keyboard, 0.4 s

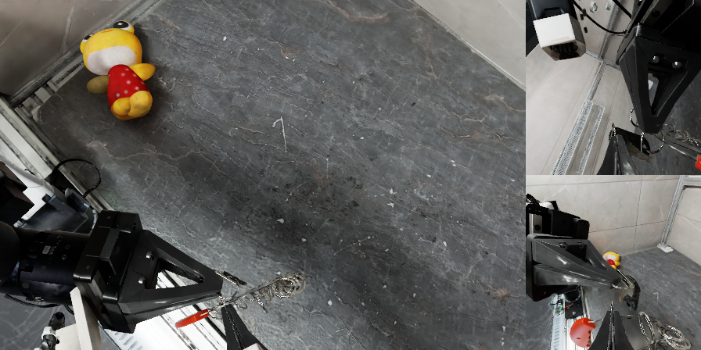R -26 398 -28, -44 23 87, 90 3 44, 1. L -50 377 5, 99 -1 -12, -5 90 -43, 2. Camera 750, 0 97 26, 100 0 0

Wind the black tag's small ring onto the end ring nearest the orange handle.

R> x1 L> d2 r29 s12 i3 e1 l8 x2
